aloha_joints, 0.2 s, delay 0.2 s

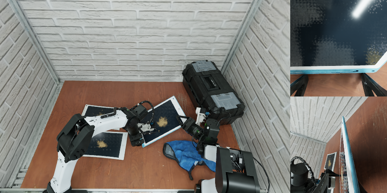R joints -9 82 19 45 -46 50, 346 -238 132, 77 61 -22, 13 -48 -87, 36. L joints -44 122 88 -47 4 27, 299 -13 14, 5 -17 -98, -95 -30 0, 89. Camera -122 -52 885, 63 0 -77, 0 -100 1
[-0.774, 2.135, 1.536, -0.813, 0.077, 0.474, 0.96, -0.159, 1.427, 0.339, 0.786, -0.805, 0.873, 0.39]

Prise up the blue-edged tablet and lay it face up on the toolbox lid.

[-0.774, 2.135, 1.536, -0.813, 0.077, 0.474, 0.96, -0.172, 1.431, 0.351, 0.755, -0.851, 0.841, 0.38]
